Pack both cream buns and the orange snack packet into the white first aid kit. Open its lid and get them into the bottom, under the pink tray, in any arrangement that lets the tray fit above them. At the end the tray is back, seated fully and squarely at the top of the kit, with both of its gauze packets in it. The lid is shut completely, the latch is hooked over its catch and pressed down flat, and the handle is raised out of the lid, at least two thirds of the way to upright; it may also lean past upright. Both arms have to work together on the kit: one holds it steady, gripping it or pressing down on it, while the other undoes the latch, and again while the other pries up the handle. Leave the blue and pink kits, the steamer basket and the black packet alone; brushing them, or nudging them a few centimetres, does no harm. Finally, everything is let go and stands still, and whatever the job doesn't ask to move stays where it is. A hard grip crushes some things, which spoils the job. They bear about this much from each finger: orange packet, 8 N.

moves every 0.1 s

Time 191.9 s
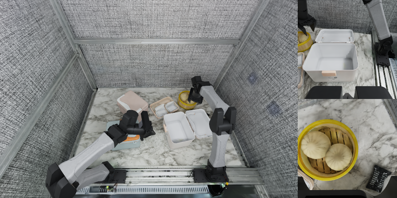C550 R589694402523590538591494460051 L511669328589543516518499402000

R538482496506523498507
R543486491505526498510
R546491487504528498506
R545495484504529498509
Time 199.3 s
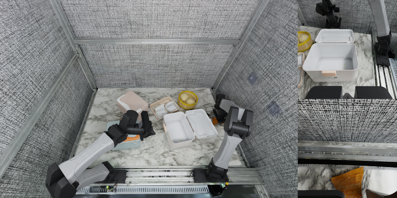C550 R640720379557582501504498400073 L511669328589543516518499402000

R500506499
R499506498
R499505496500500501495
R499505495500500501495
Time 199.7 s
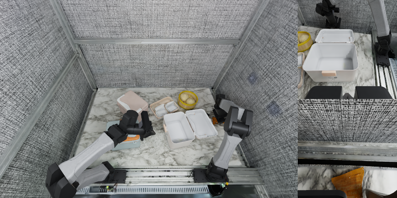C550 R640720380557582502504499400068 L511669328589543516518499402000

R499505494499500501495
R499505493
R500505492
R500505493
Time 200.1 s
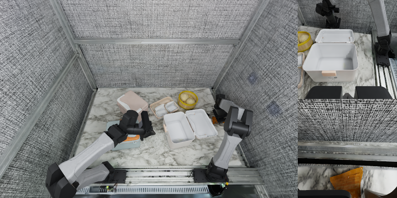C550 R640721380556583502505499400066 L511669328589543516518499402000

R500504493
R500502495500500500495
R500501497500500500495
R500501495
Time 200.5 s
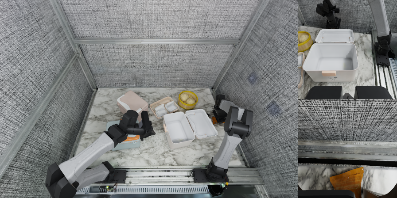C550 R640722379556583503505500400062 L511669328589543516518499402000

R500501495
R500501495
R500501495
R500501496
